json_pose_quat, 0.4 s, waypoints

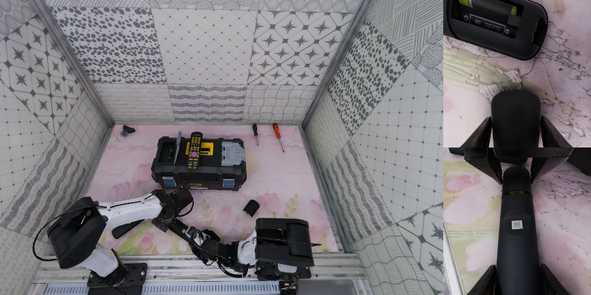R 113 28 15, 46 67 -58, 83 -56 2, 46. L 195 153 24, 16 21 -96, 84 -54 2, 50. Camera -86 -51 896, 60 -4 -80, -3 -100 2
{"right": {"position": [0.113, 0.028, 0.015], "rotation": [0.208, -0.784, -0.420, -0.408], "gripper": 0.046}, "left": {"position": [0.195, 0.153, 0.024], "rotation": [0.054, -0.869, -0.477, -0.123], "gripper": 0.050}}

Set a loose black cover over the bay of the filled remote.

{"right": {"position": [0.112, 0.028, 0.015], "gripper": 0.030}, "left": {"position": [0.193, 0.152, 0.023], "rotation": [0.057, -0.870, -0.475, -0.117], "gripper": 0.066}}
